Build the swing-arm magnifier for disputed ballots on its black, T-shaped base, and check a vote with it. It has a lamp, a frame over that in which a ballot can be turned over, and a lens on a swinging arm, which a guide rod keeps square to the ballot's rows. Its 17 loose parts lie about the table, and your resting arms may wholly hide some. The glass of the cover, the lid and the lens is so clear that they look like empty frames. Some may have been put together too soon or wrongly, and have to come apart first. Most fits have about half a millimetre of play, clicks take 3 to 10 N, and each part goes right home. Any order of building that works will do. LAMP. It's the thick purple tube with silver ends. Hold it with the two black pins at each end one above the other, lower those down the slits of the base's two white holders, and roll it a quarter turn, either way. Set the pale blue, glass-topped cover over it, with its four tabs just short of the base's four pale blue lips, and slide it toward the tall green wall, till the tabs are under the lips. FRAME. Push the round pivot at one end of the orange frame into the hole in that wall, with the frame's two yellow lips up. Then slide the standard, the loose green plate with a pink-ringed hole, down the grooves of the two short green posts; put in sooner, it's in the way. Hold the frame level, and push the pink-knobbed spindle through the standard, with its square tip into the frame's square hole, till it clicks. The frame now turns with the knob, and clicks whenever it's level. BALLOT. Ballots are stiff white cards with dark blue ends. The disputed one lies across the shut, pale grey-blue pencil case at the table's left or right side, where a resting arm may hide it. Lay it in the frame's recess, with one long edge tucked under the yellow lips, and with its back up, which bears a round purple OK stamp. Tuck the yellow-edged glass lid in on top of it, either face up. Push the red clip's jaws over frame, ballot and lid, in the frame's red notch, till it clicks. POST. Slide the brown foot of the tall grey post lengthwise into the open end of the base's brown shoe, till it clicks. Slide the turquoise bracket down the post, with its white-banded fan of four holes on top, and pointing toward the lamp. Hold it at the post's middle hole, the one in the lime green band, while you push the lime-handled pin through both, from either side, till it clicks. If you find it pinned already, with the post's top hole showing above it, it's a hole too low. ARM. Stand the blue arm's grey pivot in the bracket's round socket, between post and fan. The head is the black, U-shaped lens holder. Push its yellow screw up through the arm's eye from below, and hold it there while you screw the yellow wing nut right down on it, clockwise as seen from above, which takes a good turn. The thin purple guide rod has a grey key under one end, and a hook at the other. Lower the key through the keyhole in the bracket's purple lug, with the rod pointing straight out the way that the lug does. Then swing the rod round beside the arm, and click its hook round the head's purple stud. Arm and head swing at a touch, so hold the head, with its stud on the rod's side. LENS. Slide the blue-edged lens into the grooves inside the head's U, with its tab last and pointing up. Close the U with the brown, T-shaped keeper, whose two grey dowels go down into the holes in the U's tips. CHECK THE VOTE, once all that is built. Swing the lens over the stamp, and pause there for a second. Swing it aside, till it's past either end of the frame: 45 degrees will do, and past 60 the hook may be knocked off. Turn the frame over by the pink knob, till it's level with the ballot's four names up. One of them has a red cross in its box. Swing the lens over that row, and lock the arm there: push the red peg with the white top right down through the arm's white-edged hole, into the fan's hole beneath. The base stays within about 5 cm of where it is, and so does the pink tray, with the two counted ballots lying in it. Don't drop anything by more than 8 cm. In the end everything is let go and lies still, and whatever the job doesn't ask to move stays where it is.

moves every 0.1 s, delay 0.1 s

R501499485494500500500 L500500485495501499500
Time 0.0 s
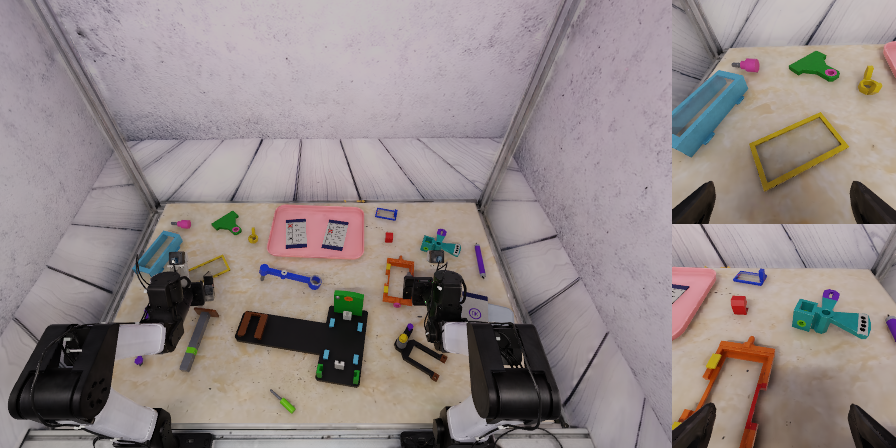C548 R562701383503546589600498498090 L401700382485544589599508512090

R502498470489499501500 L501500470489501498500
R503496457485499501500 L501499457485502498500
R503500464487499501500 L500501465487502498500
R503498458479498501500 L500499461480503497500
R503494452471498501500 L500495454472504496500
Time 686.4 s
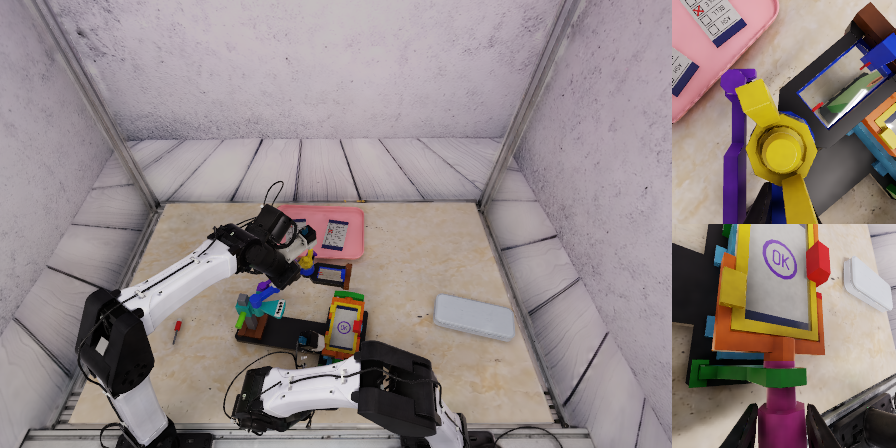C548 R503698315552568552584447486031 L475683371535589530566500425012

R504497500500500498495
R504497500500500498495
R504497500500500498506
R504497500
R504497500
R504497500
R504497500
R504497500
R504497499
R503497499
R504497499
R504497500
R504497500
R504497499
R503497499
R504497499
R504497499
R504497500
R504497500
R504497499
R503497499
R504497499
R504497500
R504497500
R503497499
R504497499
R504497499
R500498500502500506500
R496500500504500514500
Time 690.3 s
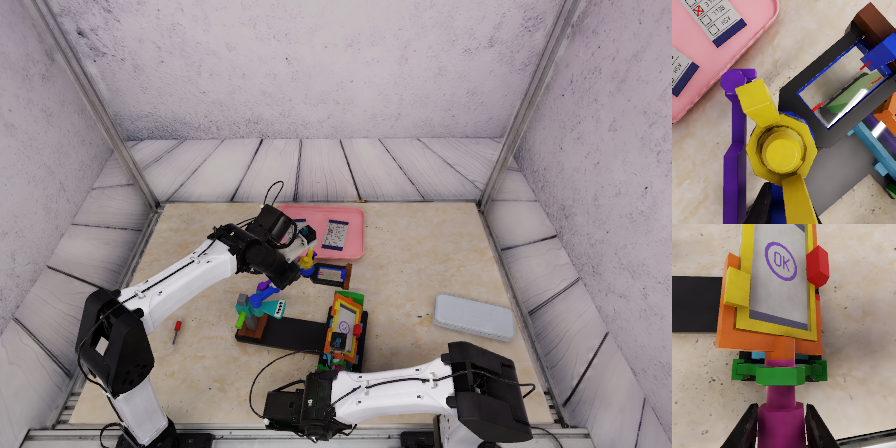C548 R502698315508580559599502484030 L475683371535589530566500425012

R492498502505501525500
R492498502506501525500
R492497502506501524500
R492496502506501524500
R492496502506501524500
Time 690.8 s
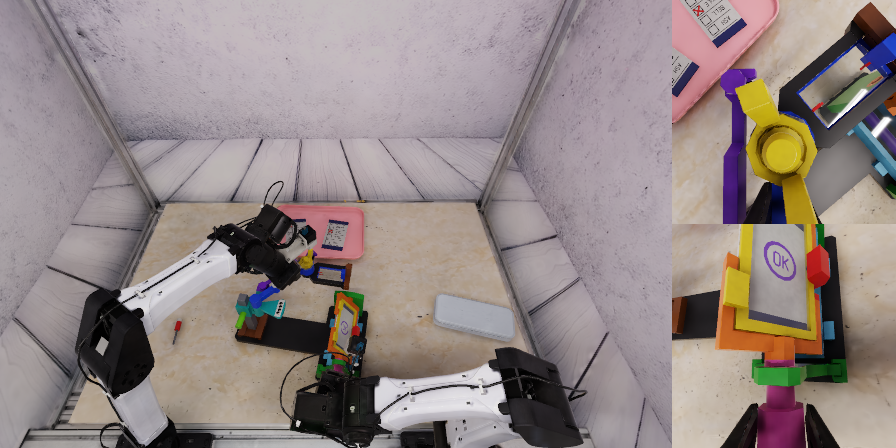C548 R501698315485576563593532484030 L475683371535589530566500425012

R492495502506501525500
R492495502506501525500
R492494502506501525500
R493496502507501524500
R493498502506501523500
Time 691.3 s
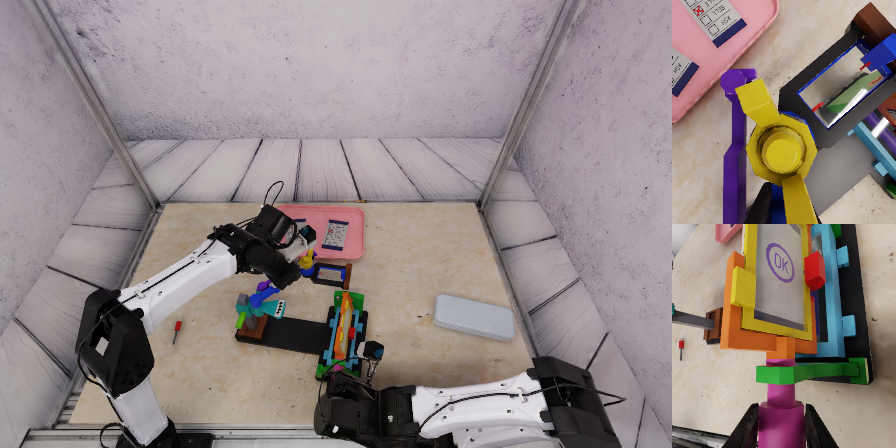C548 R501698315464566566580559485029 L475683371535589530566500425012

R494499502506501522500
R495500502506500522500
R495500503506501521500
R495501503506501521500
R495500503505501514500
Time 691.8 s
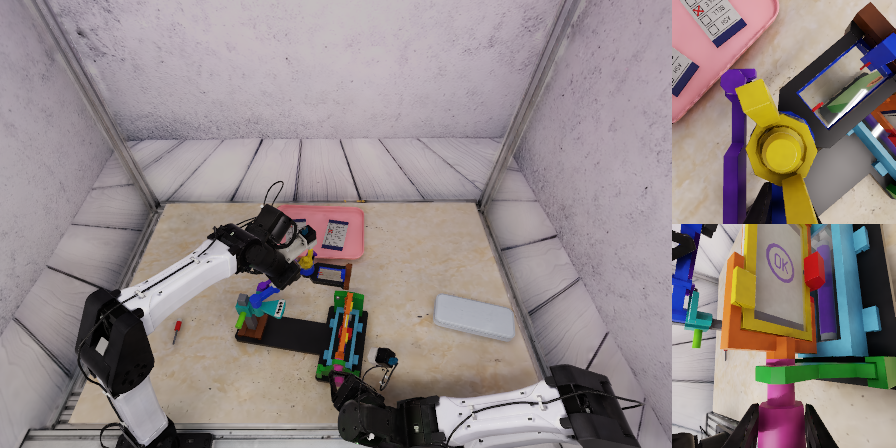C548 R501698315448550569560579488028 L475683371535589530566500425012

R495499503504501509500
R495499502502500505500
R495499502502500504500
R495499501502500503500
R495499501502500503500
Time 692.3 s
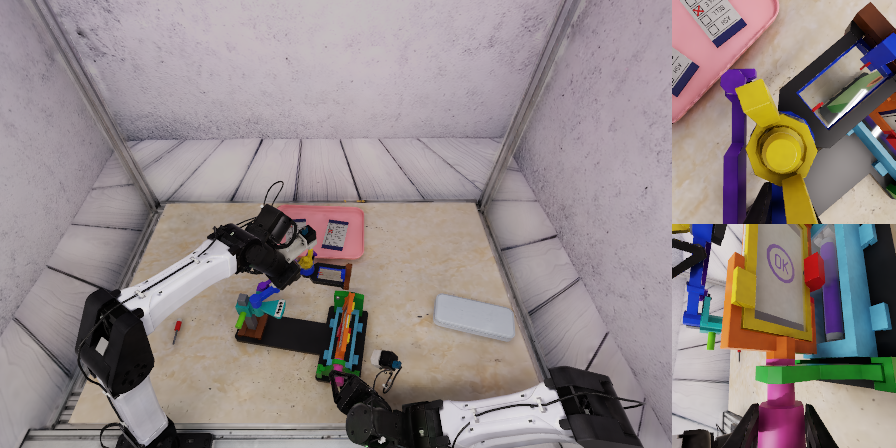C548 R501698315444544570553584489028 L475683371535589530566500425012

R495499501502500503500
R496499502502500503500
R499498501501500501500
R503496499500500499500
R502497499500500499524
R502499500500501498524
R498498501501501501514
R491491501501501505500
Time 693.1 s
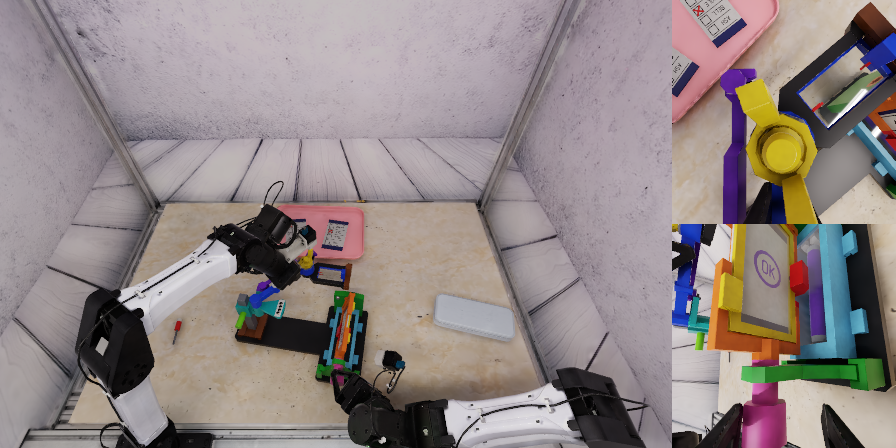C548 R504699314447548570558581488052 L475683371535589530566500425012

R491491501502501506500
R491491501502500506500
R491498502500500497500
R491505503499499489500
R494504503497499482500
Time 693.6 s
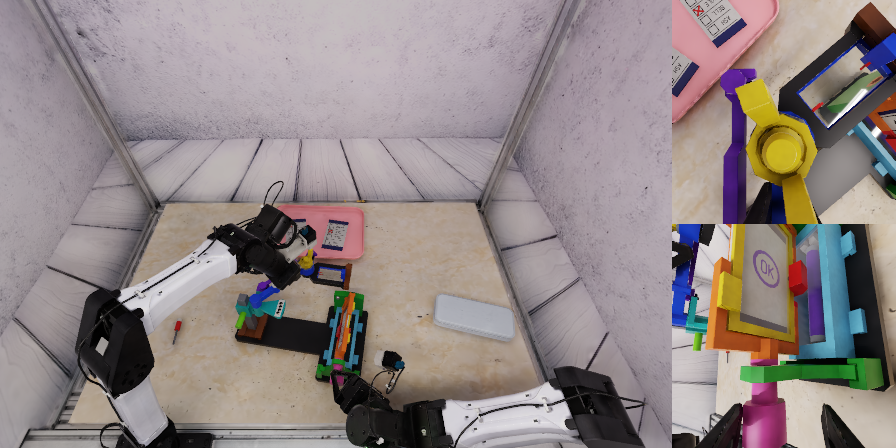C548 R504700315449550570561579488052 L475683371535589530566500425012

R499503501495499479500
R501501499493499476500
R502502498492499474500
R502502498492499474500
R502502497492499475500
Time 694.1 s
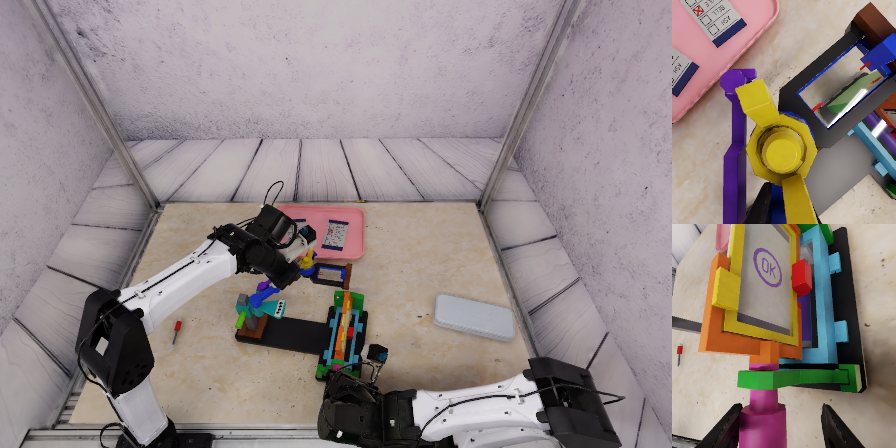C548 R503700315469566569583554485052 L475683371535589530566500425012

R503501497491499476500
R503501497491499476500
R502501497491499476500
R502501497492499476500
R502501497492500476500
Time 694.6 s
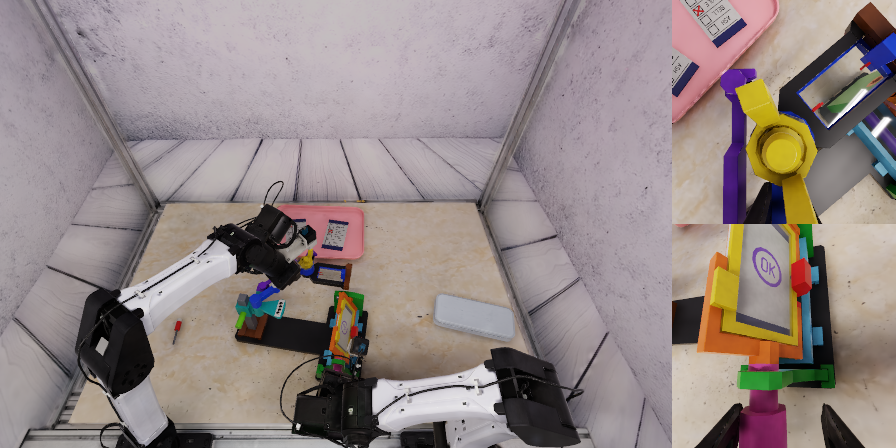C548 R504699315494576564596522483052 L475683371535589530566500425012

R502501497491500477500
R502501497491501477500
R502501497491501478500
R501500497491501478500
R499500497491501479500
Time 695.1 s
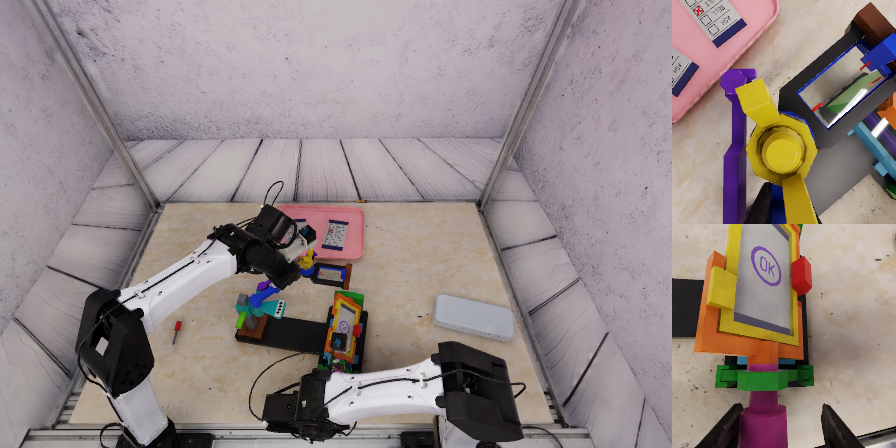C548 R505699315520577560598488482052 L475683371535589530566500425012

R497500498492501480500
R496500498492501480500
R495501498493501481500
R493501498494500482500
R493501498495501490500
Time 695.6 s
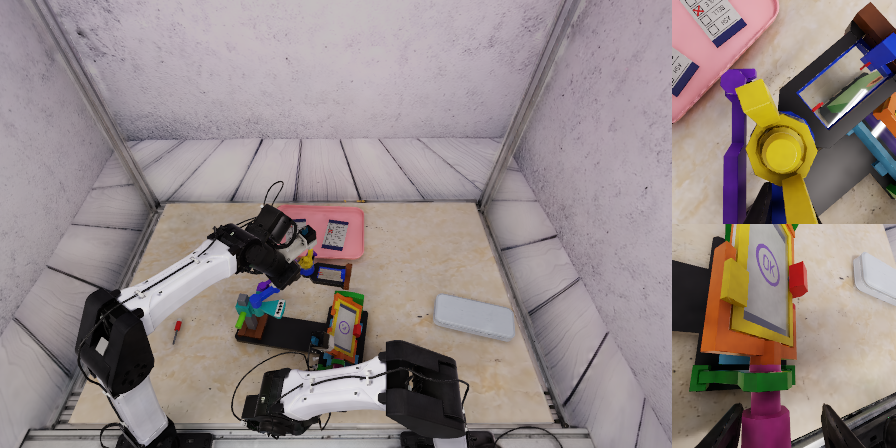C548 R505698315544570556589457484052 L475683371535589530566500425012

R494502498496501497500
R494502498497502502500
R493503498497502504500
R493504498497502504500
R493504498497502504500
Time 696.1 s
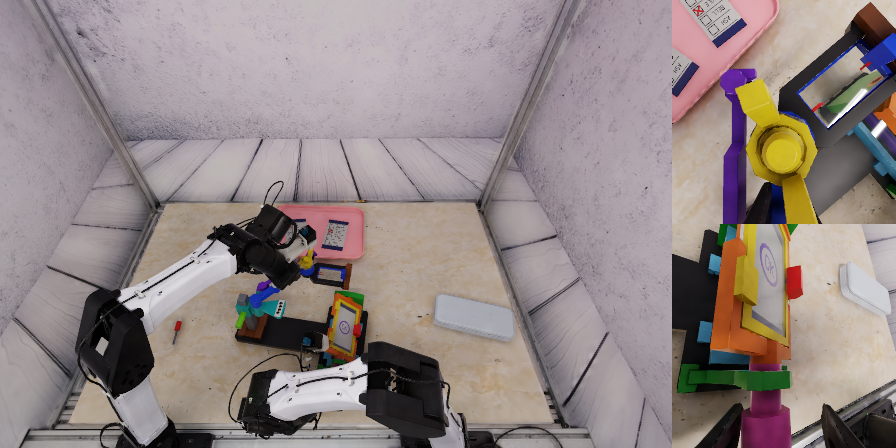C548 R505697315550566555584449485052 L475683371535589530566500425012

R493504498498502504500
R494504499498501504500
R495504500499500503500
R495504501
R495504501500500503500
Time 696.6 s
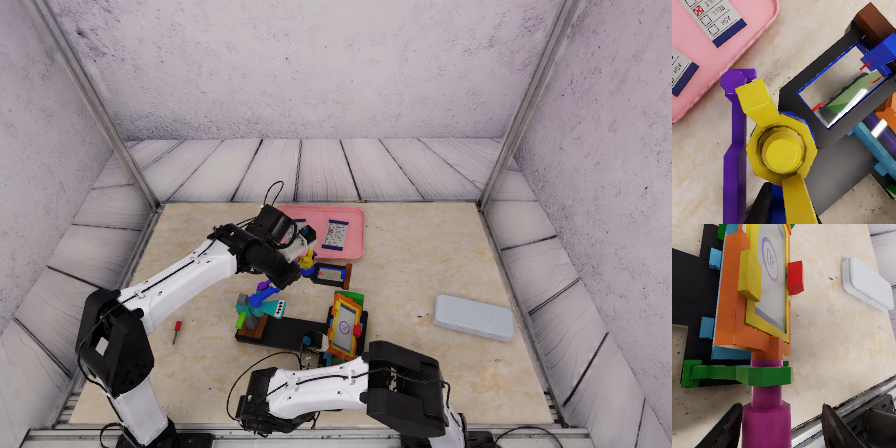C548 R504697315550568553585449485052 L475683371535589530566500425012

R495503501
R496503501
R497501501
R499501500
hold
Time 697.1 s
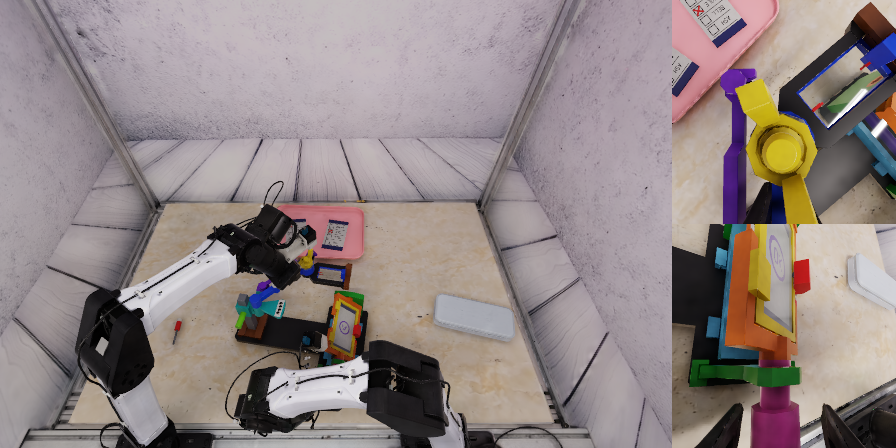C548 R503698315548570553586451485052 L475683371535589530566500425012

hold
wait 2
R499499500505496497495
R497498500510493495495
R497499501512492492494
R499498502513492490500
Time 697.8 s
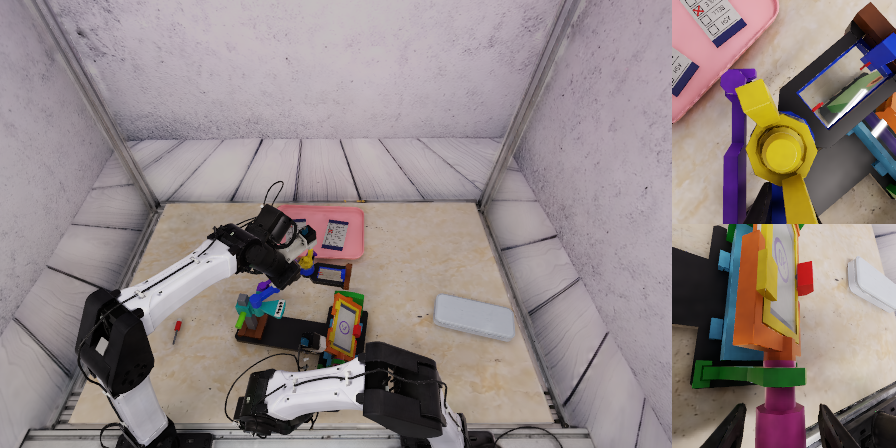C548 R502699315548567556586450486047 L475683371535589530566500425012

R501496503510494492500
R502493503508496495500
R502491502506497497495
R503492501504498498495
R503492500503498498492
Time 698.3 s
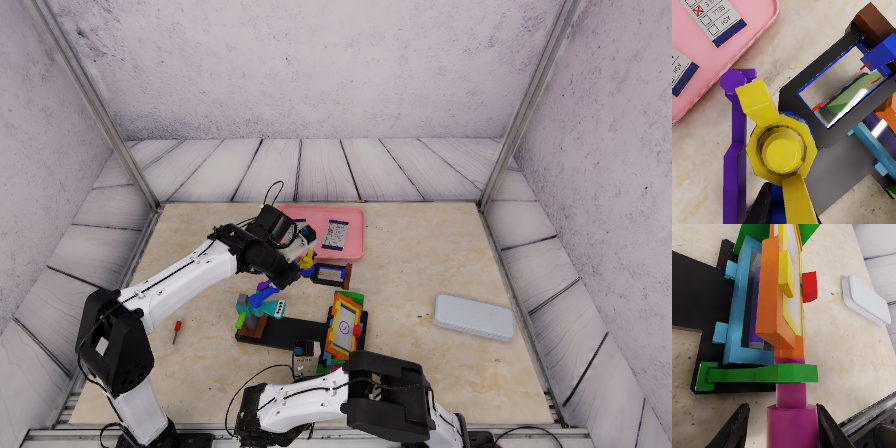C548 R502700315549560563583447486042 L475683371535589530566500425012

R503493500503498498492
R502494500503498498492
R502496500502499499492
R502497500501499499492
R502498501500500499492
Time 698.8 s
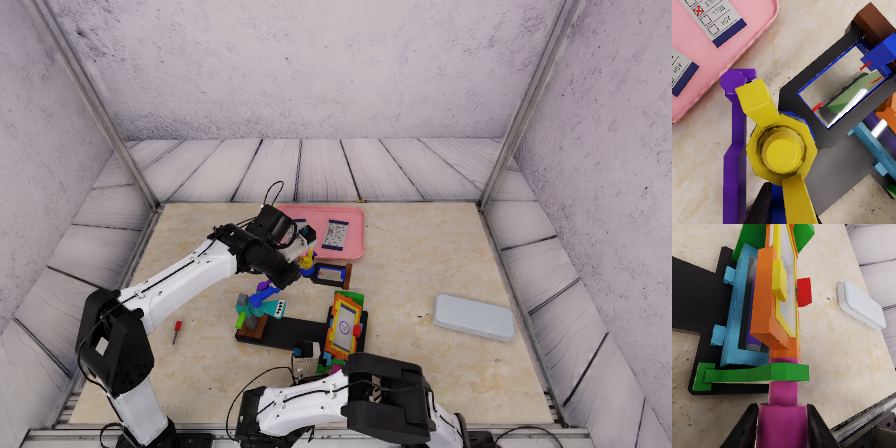C548 R502699315549558565583446486030 L475683371535589530566500425012

R502498501500500499495
R501498501500500499495
R501498501500500499506
R501498501
R502498501
R501498501
R501498501
R501498501
R501498500
R501498500
R501498500
R501498500
R501498500
R501498500
R501498500
R501498500
R501498500
R501498500
R501498500
R501498500
R501498500
R502499500
R502499500
R502499500
R502499500
R502499500
R502499500
R497499501502500507500
R493500501503500516500
R493500502505500524500
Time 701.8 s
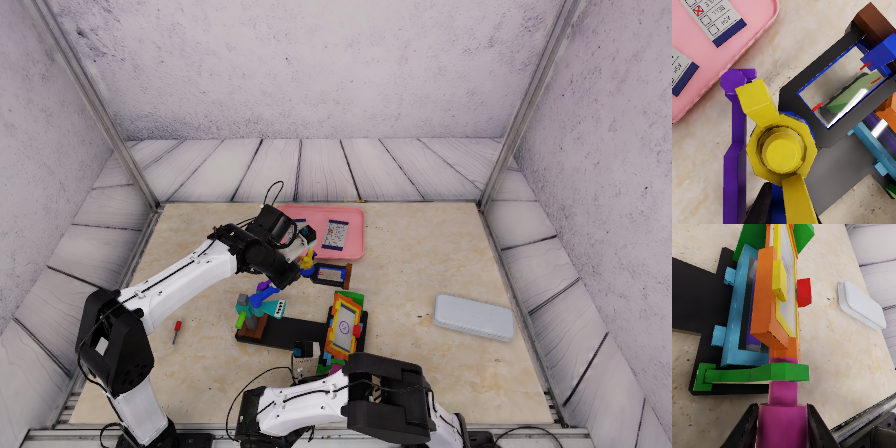C548 R502699315549558565583446486030 L475683371535589530566500425012

R490502502506500532500
R489503502507501535500
R489502502507501536500
R488502502507502536500
R488501502507502536500
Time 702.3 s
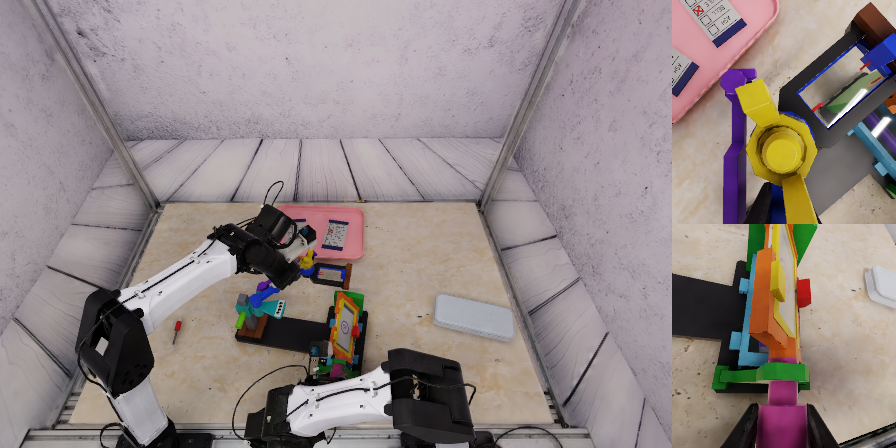C548 R502698315529567568595474485030 L475683371535589530566500425012

R488501503507502535500
R488500503507502535500
R488499503507502534500
R488498503507503534500
R488498503507503533500
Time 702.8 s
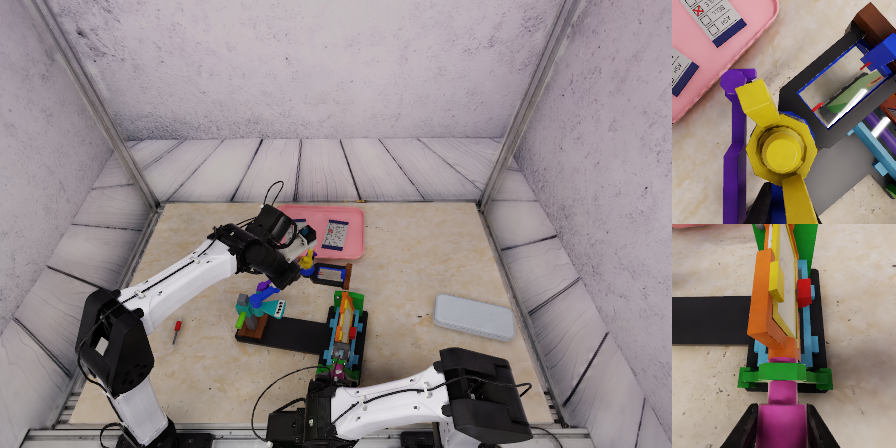C548 R501698315505570572598509484030 L475683371535589530566500425012

R488497503507503533500
R488496503507503534500
R488495503507503534500
R488495503507503535500
R489494503507503535500
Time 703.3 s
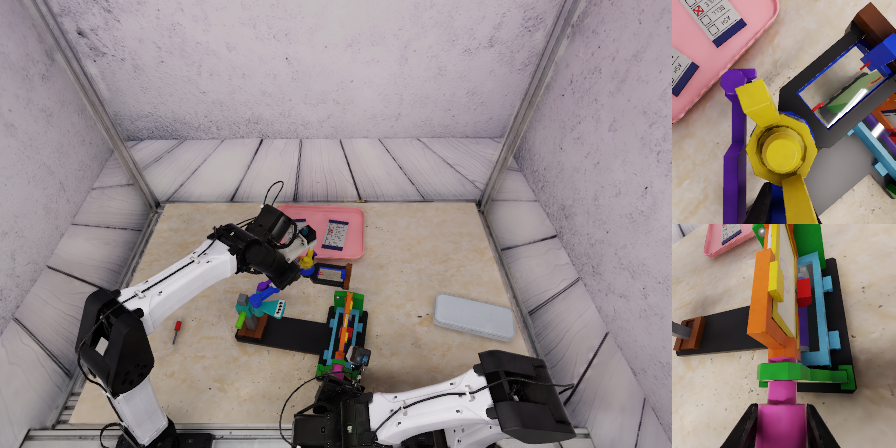C548 R501698315484564575590541485030 L475683371535589530566500425012

R489493503507503535500
R489492504506503535500
R491493503506503534500
R492494503506502533500
R494495503506502532500
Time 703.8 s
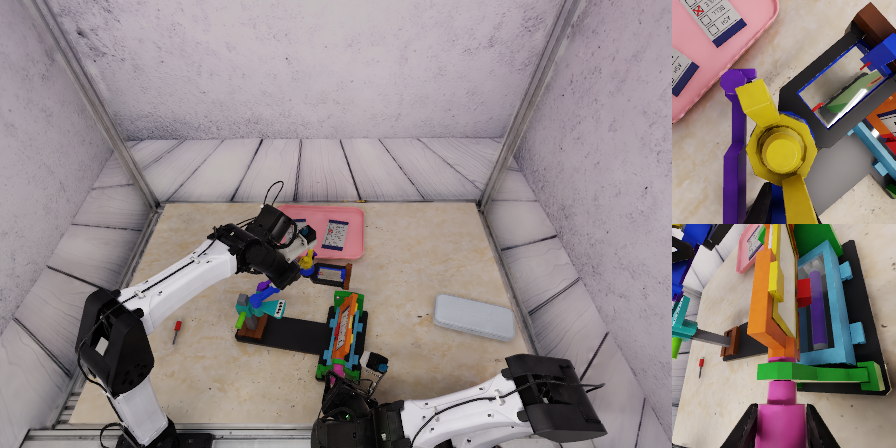C548 R500698315465551579572568488030 L475683371535589530566500425012

R495496503506502531500
R496498502505502530500
R496500502505502529500
R497500501503501522500
R497498501501501516500
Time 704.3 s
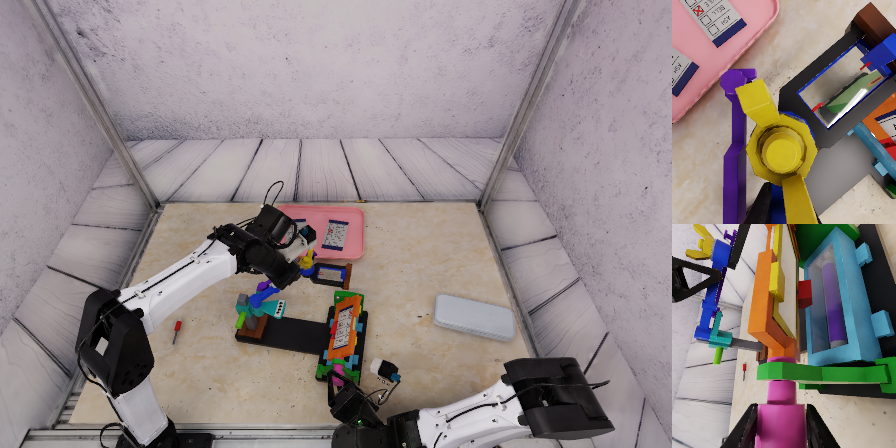C548 R500698315453533582549587493030 L475683371535589530566500425012

R497498500499500511500
R498498500499500509500
R498498500499500509500
R498498500499500509500
R498498500499500508500
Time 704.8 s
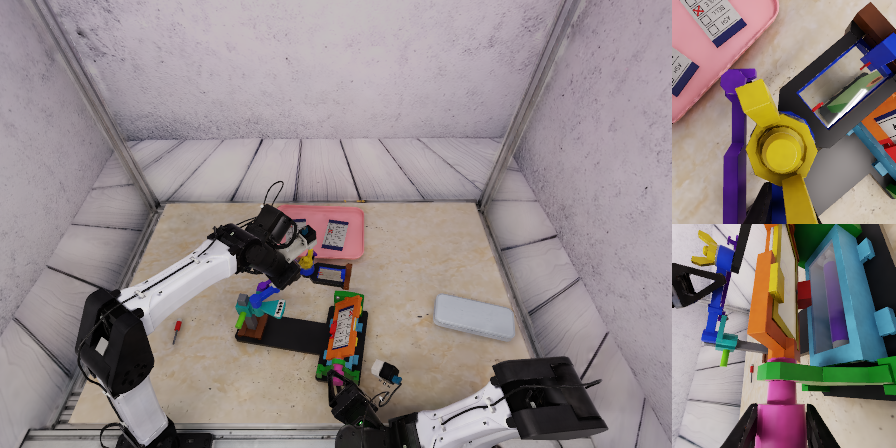C548 R500698316452530583544589494030 L475683371535589530566500425012

R498499500499500507500
R498499500499500506500
R499498500500500503500
R500498500500501500500
R500498500500501500526
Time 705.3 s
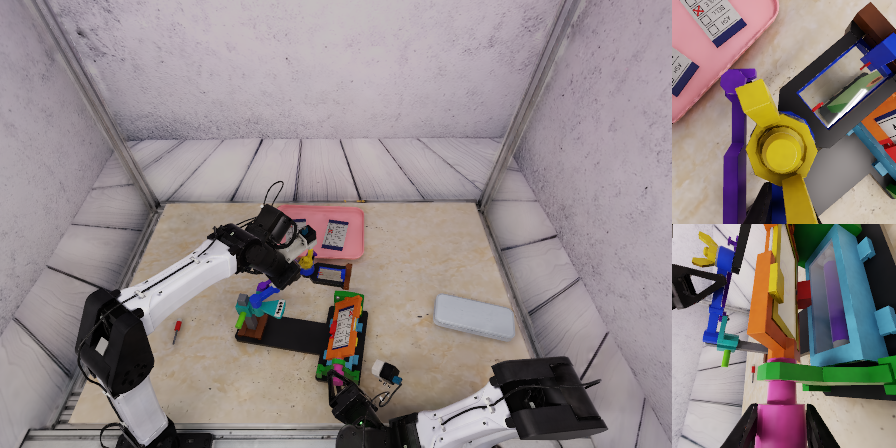C548 R500698316452530583544589494030 L475683371535589530566500425012

R500499500500501502526
R497496500499500506516
R490490498498499511500
R490490498498499512500
R490490497498499512500
R490491498498499511500
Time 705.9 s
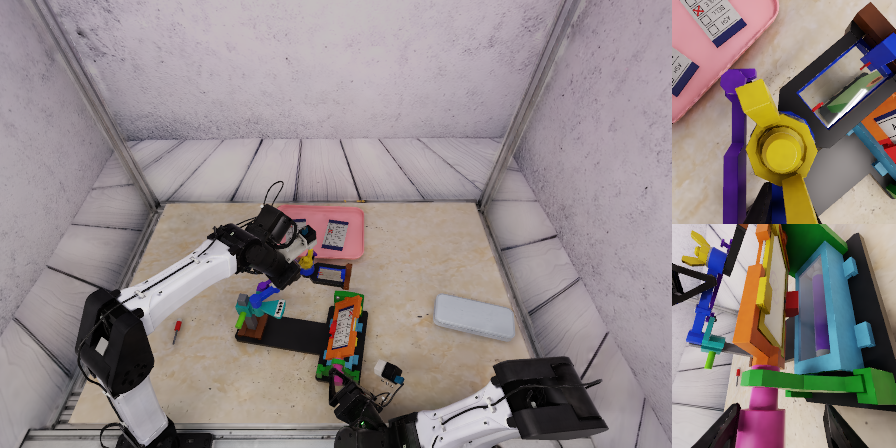C548 R503700316456532584552585494055 L475683371535589530566500425012

R490491498498499510500
R491491498498499510500
R491491498498499509500
R491492498498499508500
R492492499498499506500
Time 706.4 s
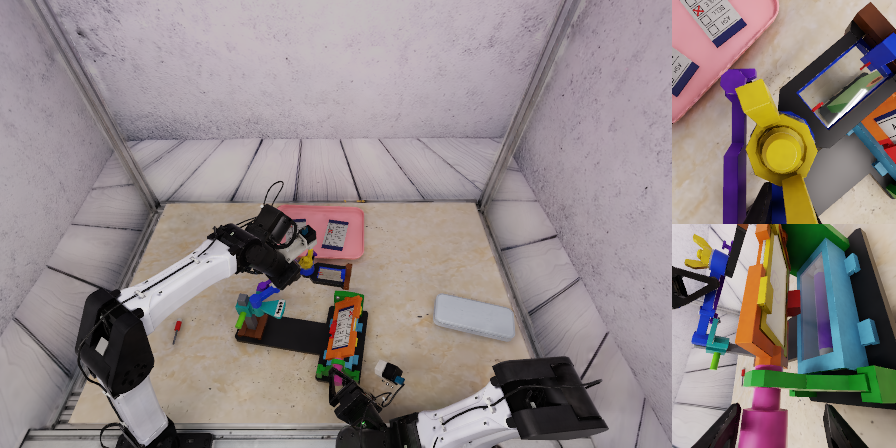C548 R502700316455531584549587494055 L475683371535589530566500425012

R494494499499499505500
R495496499499500503500
R496498499
R498499500
hold
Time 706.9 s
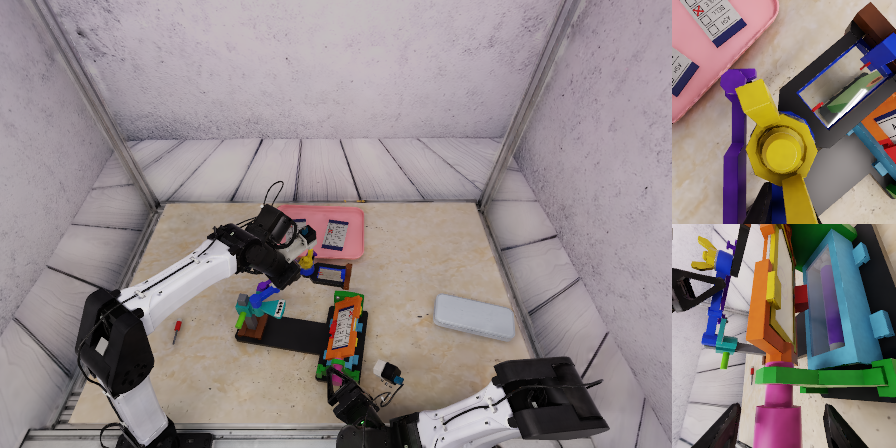C548 R501698316453530583544590493055 L475683371535589530566500425012

hold
hold
R501502500
R501502500
hold
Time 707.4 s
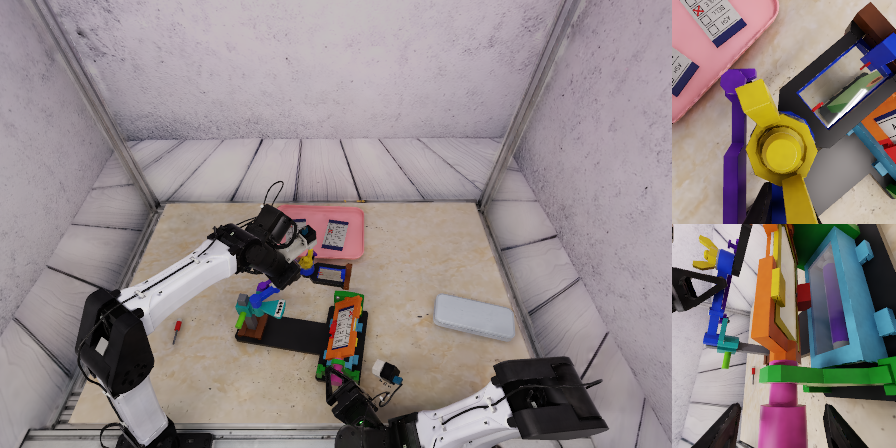C548 R500698316453530583544590493055 L475683371535589530566500425012

hold
hold
hold
R503504500497499492500
R505509500495498485500
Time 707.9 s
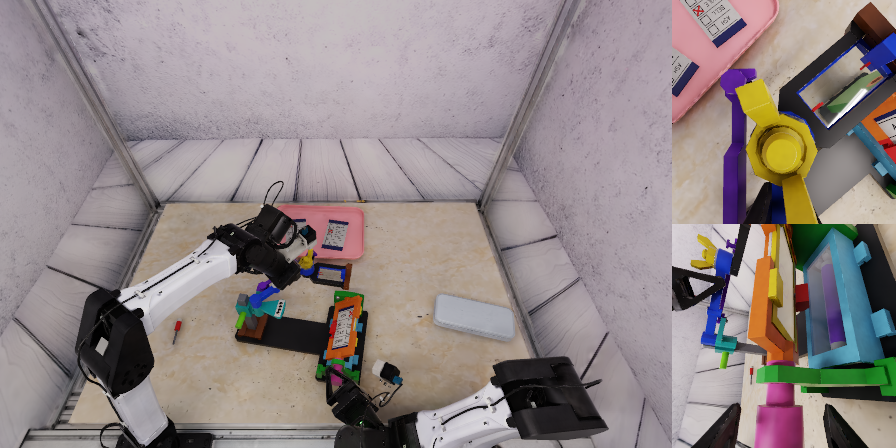C548 R500698316453531583545589493055 L475683371535589530566500425012

R505508500495498486500
R508509501495499481500
R510509501495500476500
R508505501494500472500
R509505501494501469500
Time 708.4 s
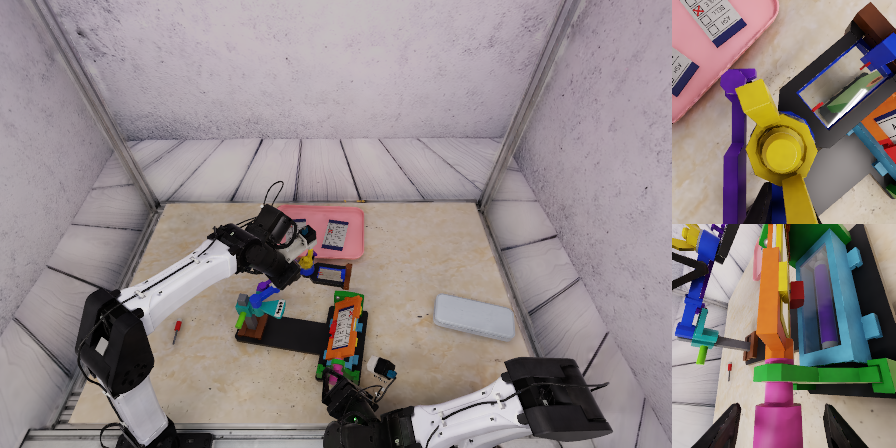C548 R500698316459543580561579489055 L475683371535589530566500425012

R513509500494500467500
R516511500495500467500
R518510500495500468500
R517507500495500469500
R514504500495500471500
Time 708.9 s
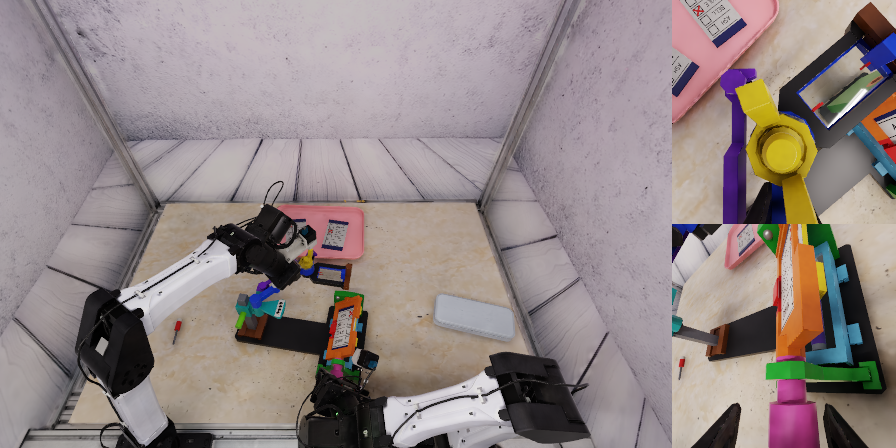C548 R499698315476559577583554485055 L475683371535589530566500425012

R513502501495500472500
R512502501496500472500
R512502501496499472500
R511503501497499471500
R512503501497498471500
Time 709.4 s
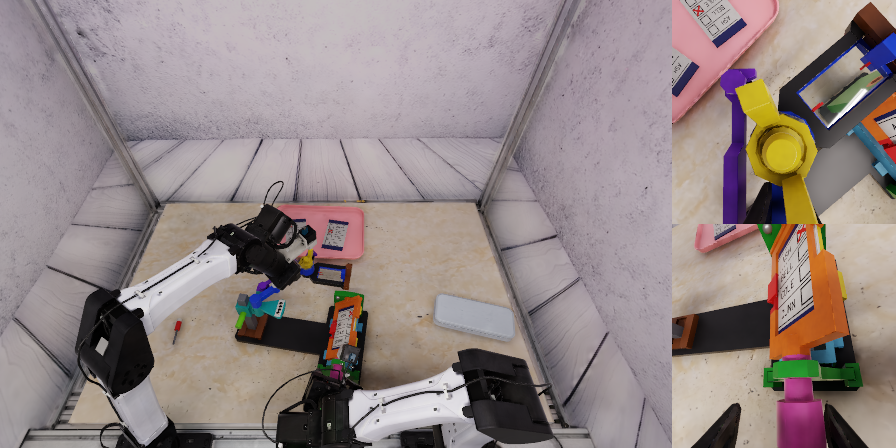C548 R498698315494568574594528482055 L475683371535589530566500425012

R513503501498498478500
R514501501499499485500
R514500501500499490500
R511500501500500492500
R509500501500500494495
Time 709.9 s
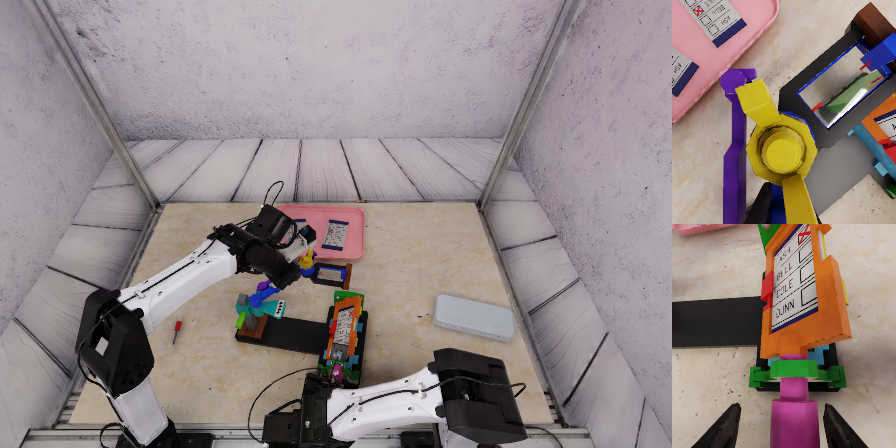C548 R499699315505569572598511483055 L475683371535589530566500425012

R507500501500500494495
R506500501500500495492
R504500501500500497492
R503500501500500499492
R501500501500500500492
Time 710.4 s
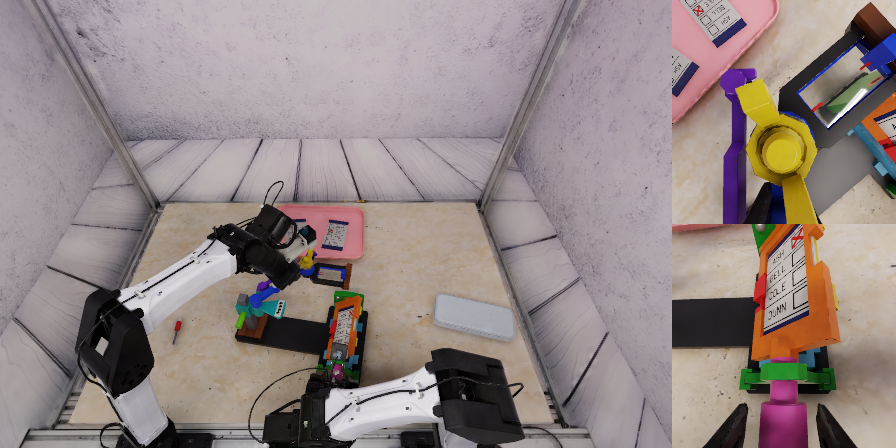C548 R501699315509569572598506483044 L475683371535589530566500425012

R501500500500500500492
R500500500500500500492
R500500500500500500492
R500500500500500500492
R500500500500500500492
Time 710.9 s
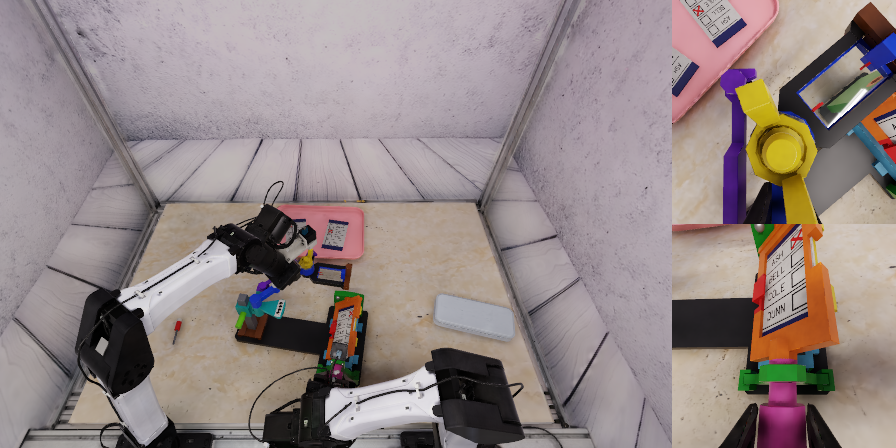C548 R501699315509569572598505483030 L475683371535589530566500425012

R500500500500500500492
R500500500500500500495
R500500500500500500495
R500500500500500500506
hold
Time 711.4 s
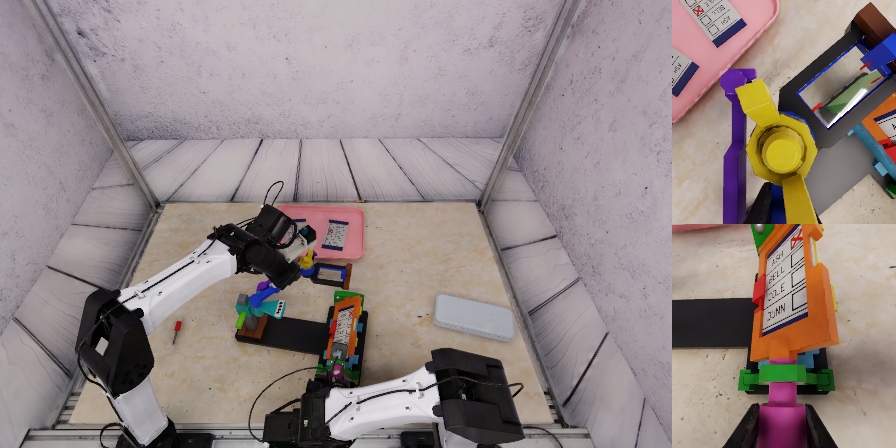C548 R501699315509569572598505483028 L475683371535589530566500425012

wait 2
R495499499502499508500
R492497499503499514500
R490497499503499517500
R491496500504500522500
R491496500506500526500
R491495500507500531500
R490494500507501533500
